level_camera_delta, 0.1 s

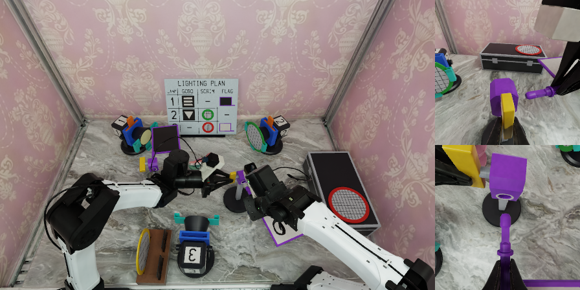R 123 723 367, -14 86 49, 93 -6 37, 10. L 44 717 445, 97 20 14, 15 -2 -99, 11. Camera 879, 1 77 63, 100 -1 0

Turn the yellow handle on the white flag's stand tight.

R500500500500500500490 L500499500501500499510
